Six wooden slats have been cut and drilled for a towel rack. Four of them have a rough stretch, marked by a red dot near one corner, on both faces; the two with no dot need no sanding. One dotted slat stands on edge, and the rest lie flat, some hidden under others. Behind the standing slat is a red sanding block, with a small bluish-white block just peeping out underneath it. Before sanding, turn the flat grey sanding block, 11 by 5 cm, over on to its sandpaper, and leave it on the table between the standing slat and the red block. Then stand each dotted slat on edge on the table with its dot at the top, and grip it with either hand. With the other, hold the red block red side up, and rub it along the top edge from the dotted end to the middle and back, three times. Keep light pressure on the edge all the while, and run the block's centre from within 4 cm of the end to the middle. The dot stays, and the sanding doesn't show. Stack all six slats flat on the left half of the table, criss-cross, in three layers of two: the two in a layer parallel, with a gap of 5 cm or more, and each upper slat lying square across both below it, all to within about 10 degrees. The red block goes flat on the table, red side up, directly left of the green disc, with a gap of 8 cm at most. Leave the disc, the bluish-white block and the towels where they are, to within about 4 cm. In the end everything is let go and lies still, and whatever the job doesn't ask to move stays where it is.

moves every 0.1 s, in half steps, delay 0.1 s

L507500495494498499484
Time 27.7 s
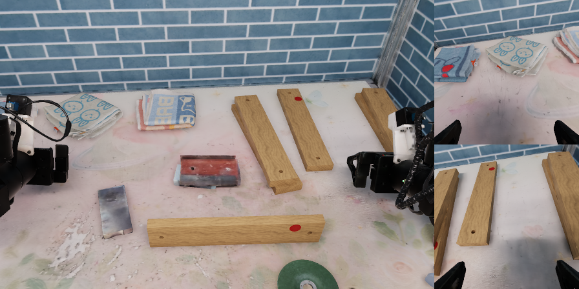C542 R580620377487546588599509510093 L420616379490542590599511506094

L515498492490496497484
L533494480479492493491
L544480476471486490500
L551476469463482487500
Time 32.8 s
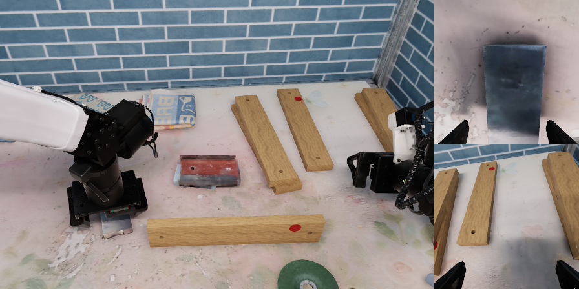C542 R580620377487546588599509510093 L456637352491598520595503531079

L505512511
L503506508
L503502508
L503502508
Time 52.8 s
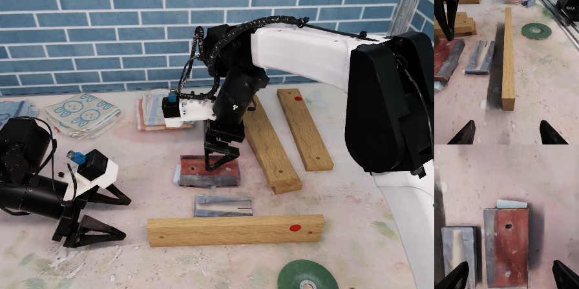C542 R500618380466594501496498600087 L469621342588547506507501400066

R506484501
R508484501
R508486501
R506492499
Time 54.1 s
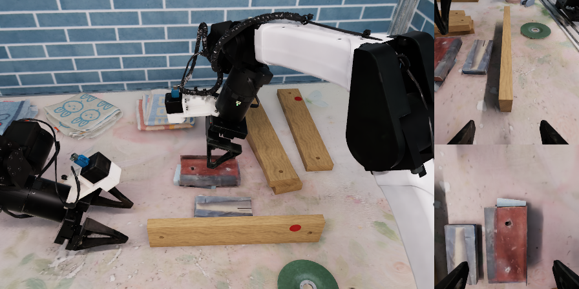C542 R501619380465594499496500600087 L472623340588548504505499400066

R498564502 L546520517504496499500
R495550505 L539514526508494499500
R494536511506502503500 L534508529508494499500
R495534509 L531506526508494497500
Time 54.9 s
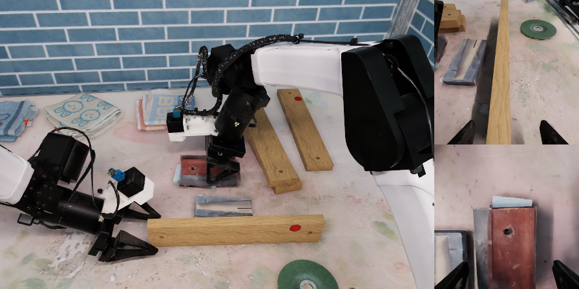C542 R501628380464593501496498600087 L482629340587548504506498400066

R502526498 L518500515506498499500
R502524498 L516502514506498499500
R503522496 L516500514506498497500
R503522496 L512496516506498497500
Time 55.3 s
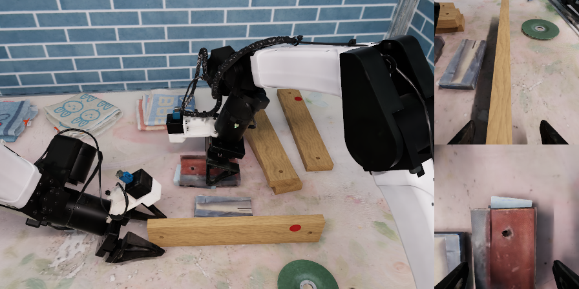C542 R501628381464593501496498600087 L484631341587549505506498400066

R505522495 L508494513506498497500
R505520497 L506494513506498499500
R503516496 L504494513506498499500
R500508500 L505494511506500499500
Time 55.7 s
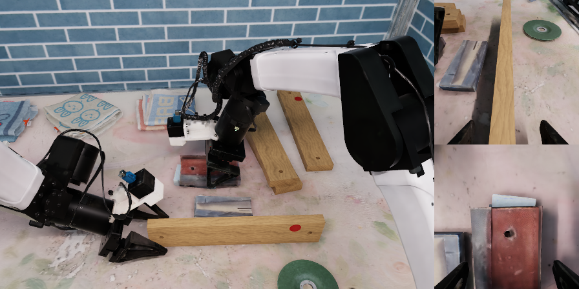C542 R501630380464593500496498600087 L485631341587548505507498400066

L505492511508500499500
L505494509506500499500
L503494508
L501496506
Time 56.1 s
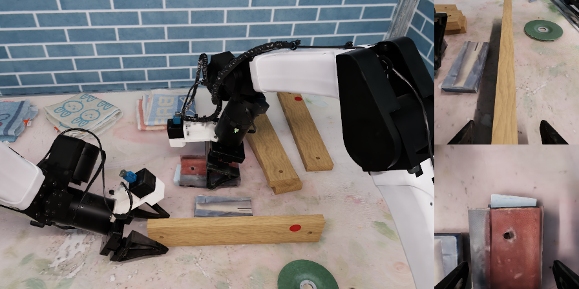C542 R501631380464593500497498600087 L485630342587548506507500400066

L501496504
L501496504
L499498504
L500498502
L502496502
L502498502
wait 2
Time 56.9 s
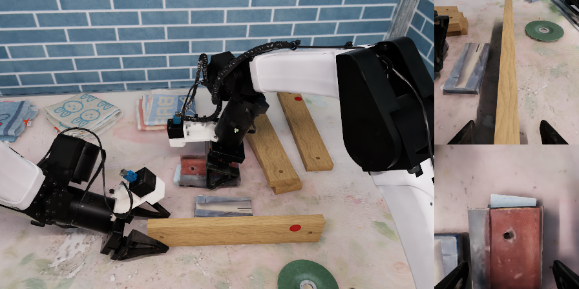C542 R501631380464593500497499600087 L485630342588548506507500400066

hold
hold
R502500500500500500460 L500500500500500500460
R502500500500500500460 L500500500500500500460
R502500500500500500460 L500500500500500500460
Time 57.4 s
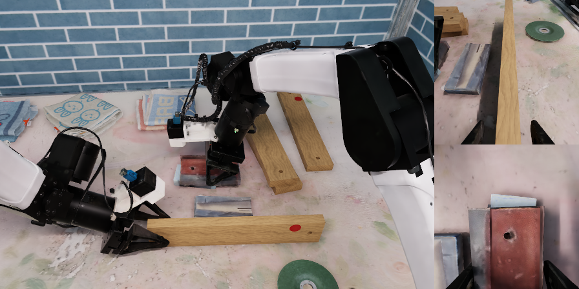C542 R501631380464593500497499600065 L485630342588548507507501400037

R500500498500500500460 L500500500500500500473
R500500498500500500460 L500500500500500500483
R500500498500500500460 L500500500500500500483
L500500500500500500483
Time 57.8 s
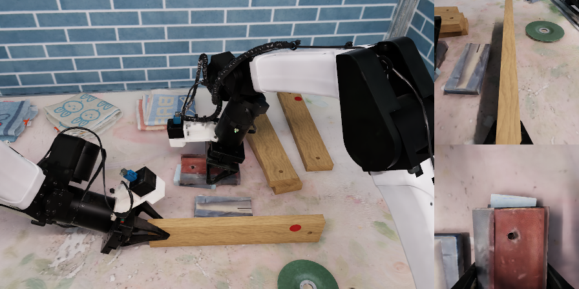C542 R501631380464593500497499600062 L485630342588548507507501400018

R500474502502500500490
R499448504504500503490
R502420500504502503490
R504392499504506503490 L500500500500500502490
R502388502507506505490
R513396492507518505490
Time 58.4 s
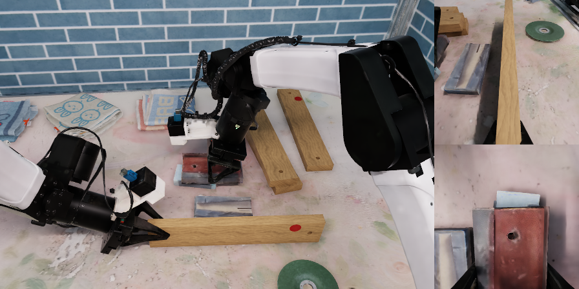C542 R502628379466594498498501600062 L485630342588548506507501400018

R525414481505528505490
R539432469503540505490
R545444470505548505490
R543450478509554505490
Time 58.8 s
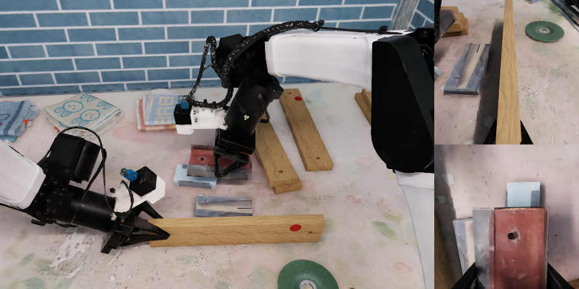C542 R509620371468595501513504599062 L485630342588548506507500400018

R542450488513558508490
R539452495515560508490
R539456495517562508490
R541458496517562508490
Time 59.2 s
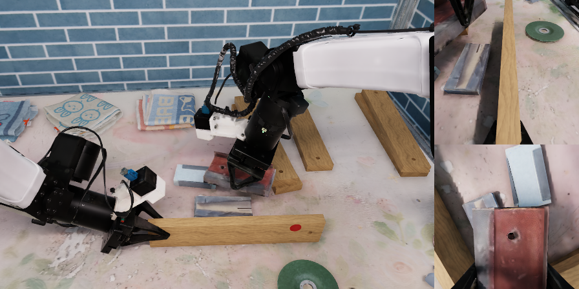C542 R516619365471595508536503593062 L485630342588548506507500400018

R541460494515562508490
R541460496515562508490
R541462496515562508490
R542464492515562508490
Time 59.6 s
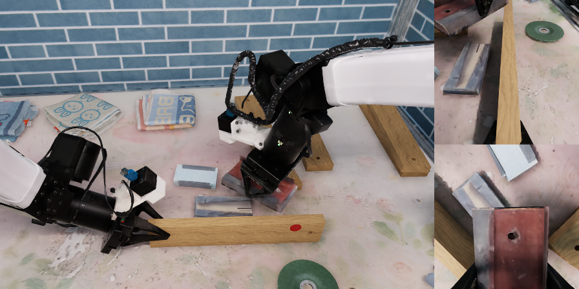C542 R524618358476596517561501579062 L485630342587548506507500400018

R544464490515562508490
R544464490515562508490
R544466490515560508490
R544468488515560506490
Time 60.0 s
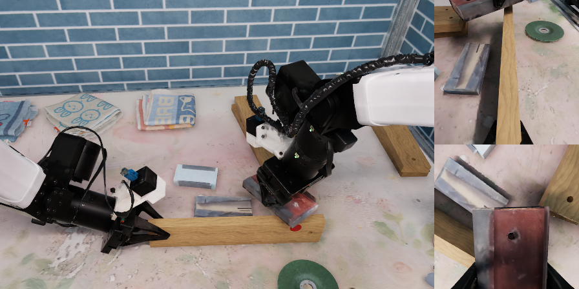C542 R533617351483595525583500556062 L486630342587548506507500400018

R544470486515560506490
R544470486515560506490
R544470488514556504490
R533472495512546504490
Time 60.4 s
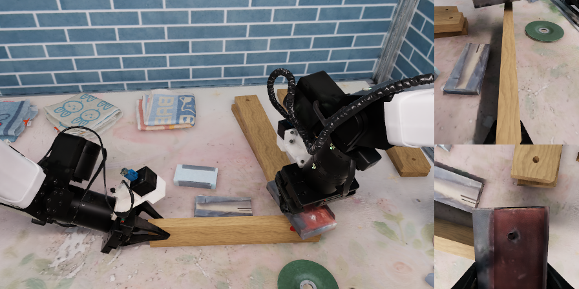C542 R541616346491595531595500530062 L486630342587548506507500400018

R527482496510538501490
R523490495510532501490
R521492495510526501490
R514488498510522501490
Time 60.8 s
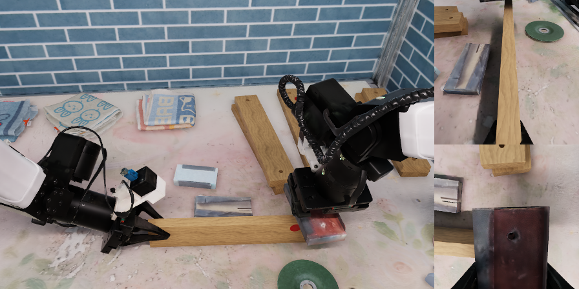C542 R544617344496595532599499515062 L486630342587548506507500400018

R507482505512514504490
R503484508512510502490
R501490510512506502490
R500492514512506502490
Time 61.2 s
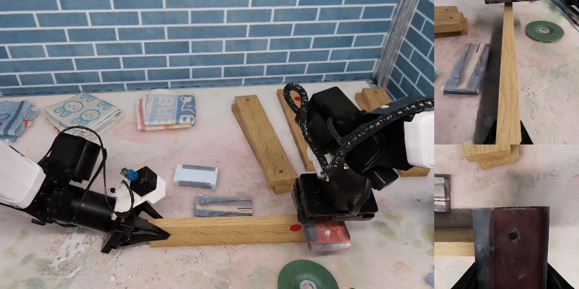C542 R546619342498595531600499508062 L486630342587548506507500400018

R496492516514504504490
R493486519514504504490
R493482521514502504490
R493480519514502502490
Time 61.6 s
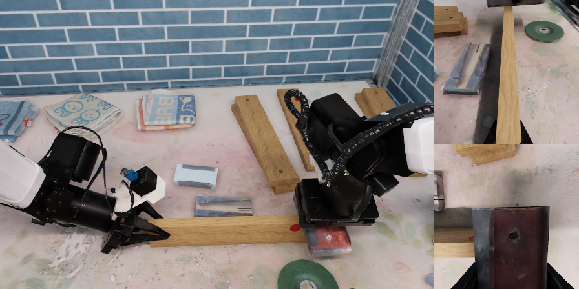C542 R547620341499595531600499506062 L486630342587548506507500400018

R493480519512502502490
R493480519512502502490
R493480519512500502490
R494480517512500502490
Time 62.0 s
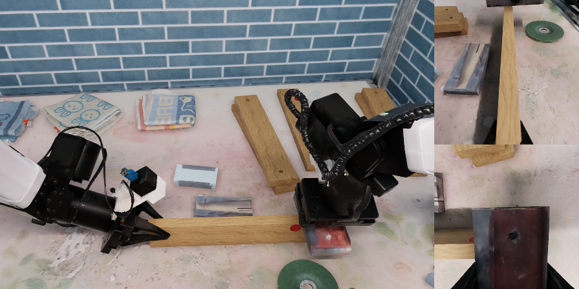C542 R547620341499595532600499506062 L486630342587548506507500400018

R494482515510500503490
R494484511508500503490
R495488509
R497492506
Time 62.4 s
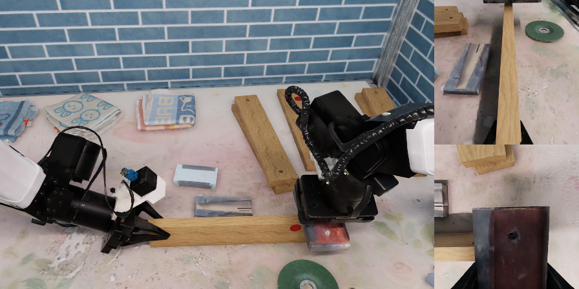C542 R547619343499594535600499506062 L486630342587548506507500400018

R495494505
R497496504
hold
hold
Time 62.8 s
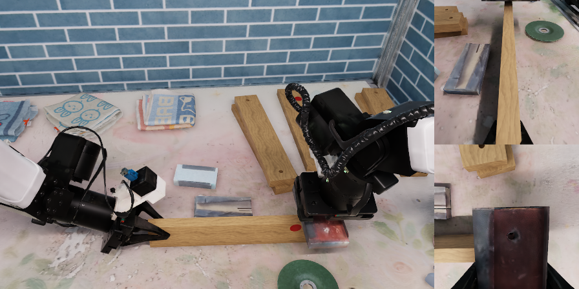C542 R546618344498593536600500506062 L486630342587548506507500400018

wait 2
R500506500
R500514500
R500520498
R501526494
R491528489495498505490
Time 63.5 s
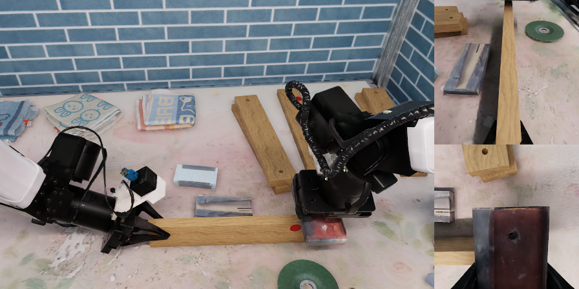C542 R545618345497592539600501506062 L486630342587548506507500400018

R482526485492498511490
R460522484493498509490
R440522482493498507490
R422522481491500505490
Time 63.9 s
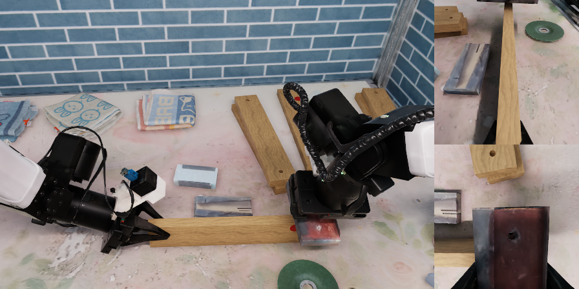C542 R542619344494592539600504507062 L486630342587548506507500400018

R415516488494504503490
R440508498497506504490
R442510498498508502490
R442514496498508498490
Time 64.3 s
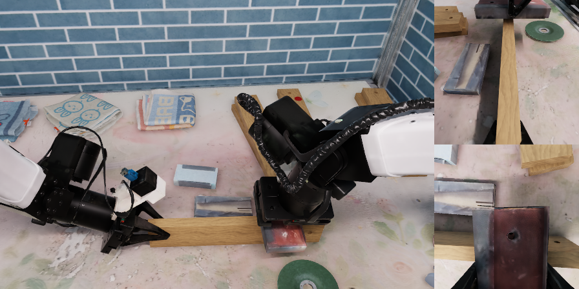C542 R529620342490592537599507510062 L486630342587548506507500400018

R442514494497506495490
R437514491497506495490
R438514493497508495490
R449516493497508494490
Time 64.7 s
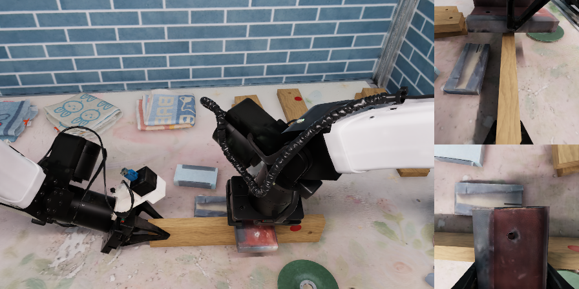C542 R517619342488592537599509509062 L486630342587548506507500400018

R447518491495506493490
R447520489495508491490
R463520491495506491490
R513522492495506475490
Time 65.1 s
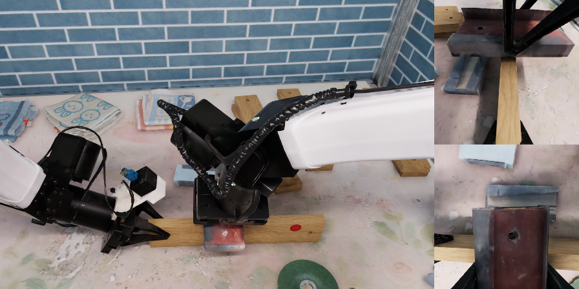C542 R504619342487592538599510509062 L486630342587548506507500400018

R569524496497506461490
R601524500497506461490
R617524500496504469490
R601524498495502477490
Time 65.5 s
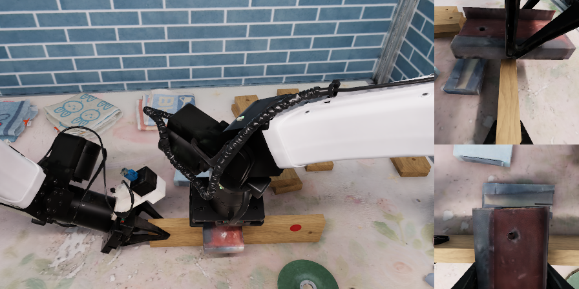C542 R507620341496592538600502507062 L486630342587548506507500400018

R604514496496500483490
R602514496498498486490
R592516495496496487490
R591514499497496490490
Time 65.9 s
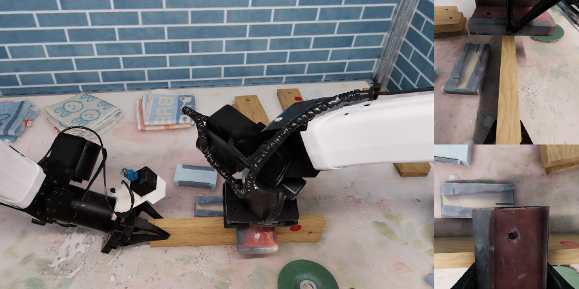C542 R521620342501593538600497504062 L486630342587548506507500400018

R593516499497494492490
R583518496495494491490
R584514494495494493490
R582518493493492493490
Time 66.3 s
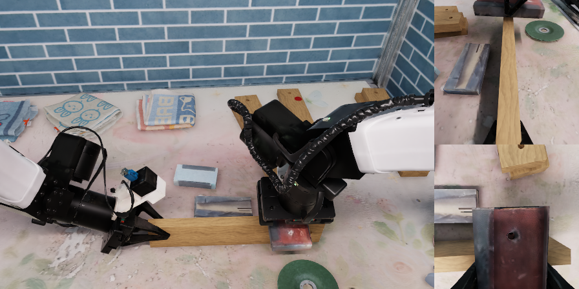C542 R535620344503592540600496503062 L486630342587548506507500400018

R568520487491494495490
R568520487493492495490
R568518489492490497490
R531520484490490511490
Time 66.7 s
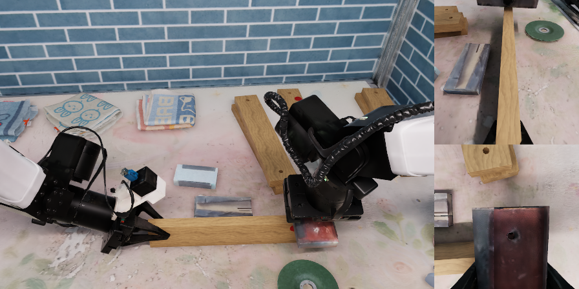C542 R546620345504592540600494503062 L486630342587548506507500400018

R486518484490492525490
R438518481490490525490
R418520478492490517490
R410520477491494509490
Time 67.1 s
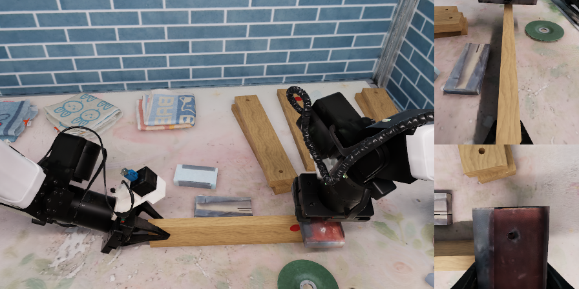C542 R544620344496592539600502505062 L486630342587548506507500400018

R407518485491500505490
R407514489493504505490
R411516488493506505490
R445516490494508503490
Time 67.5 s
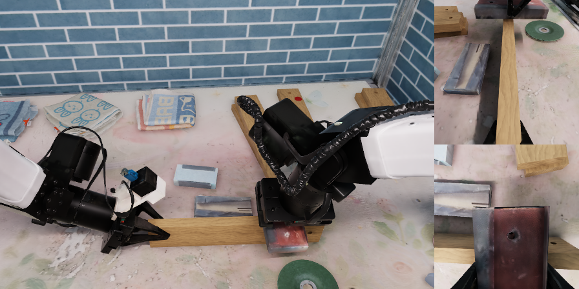C542 R528620342492592538599505510062 L485630342587548506507500400018

R447516491494508501490
R443518492494508497490
R427518490494506497490
R427518488495506495490
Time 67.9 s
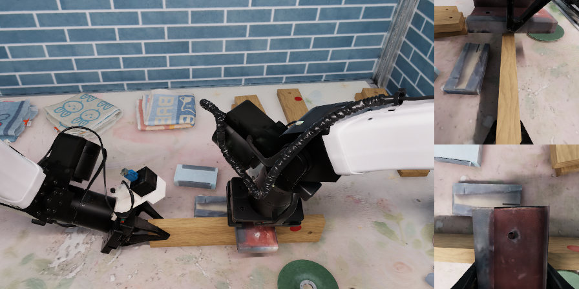C542 R514620342489592538599508509062 L485630342587548506507500400018

R441518488495506493490
R449520487495506491490
R505522491495506477490
R555524496497506461490
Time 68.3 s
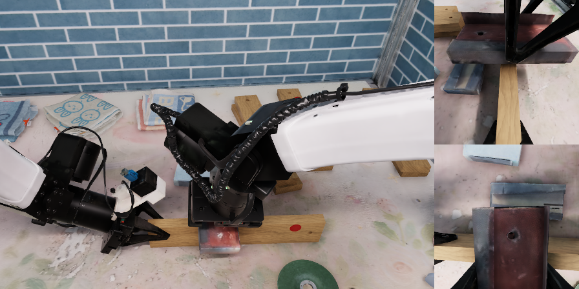C542 R503620341487592538599510509062 L485630342587548506507500400018

R601524498497506463490
R617524500496506469490
R599522498495504477490
R605518497497502481490
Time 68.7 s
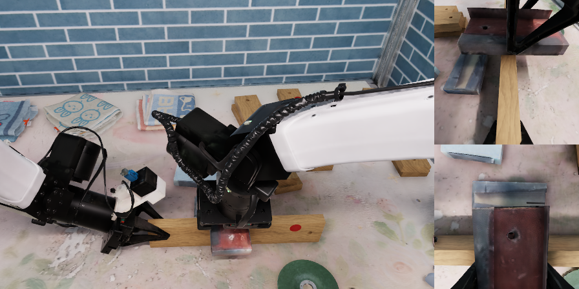C542 R511621341497592538600501506062 L485630342587548506507501400018

R604516496496498485490
R594516493496496487490
R600516496496496487490
R594516495495494489490
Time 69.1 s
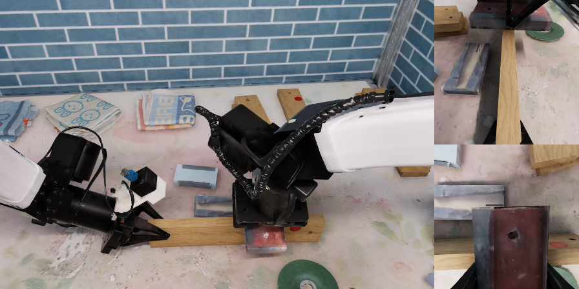C542 R524621342501592539600498504062 L485630342587548506507501400018

R582518493495494491490
R586518494493494491490
R586518492493492493490
R568518489493492495490
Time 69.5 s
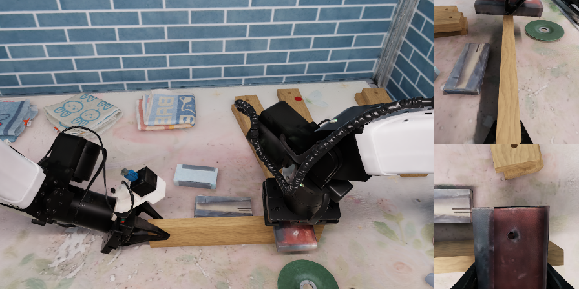C542 R538620344503592540600495503062 L485630342587548506507501400018

R570518488493492495490
R568522487491490495490
R531522482490490511490
R486518482490492525490
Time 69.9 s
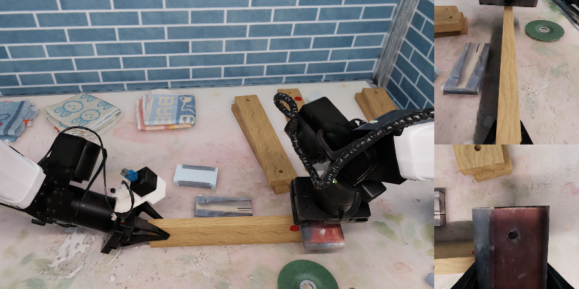C542 R547620345504592540600495502062 L485630342587548506507501400018

R442520480491490523490
R420520481492492517490
R410520479491494509490
R407516485491500507490
